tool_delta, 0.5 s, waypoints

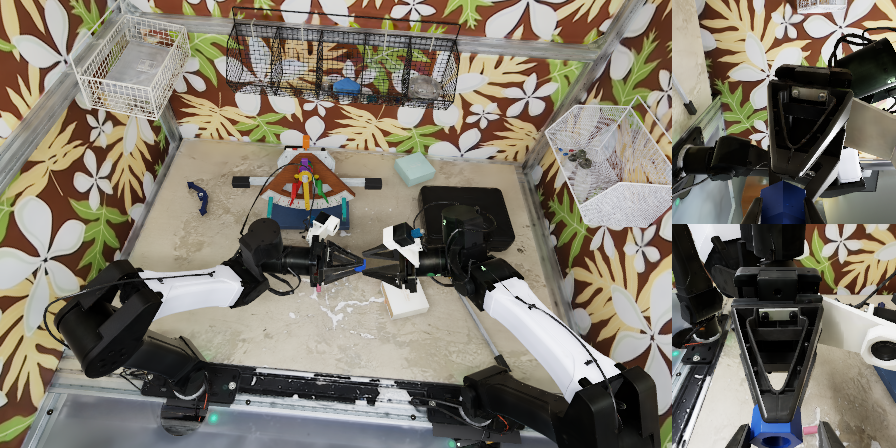R 83 641 353, -96 26 9, 9 -2 100, 38. L 57 644 351, 100 0 -7, 0 -100 0, 23. Camera 876, 2 82 57, 100 -3 0

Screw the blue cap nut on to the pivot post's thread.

R502496468501500501501 L500500500500500500477
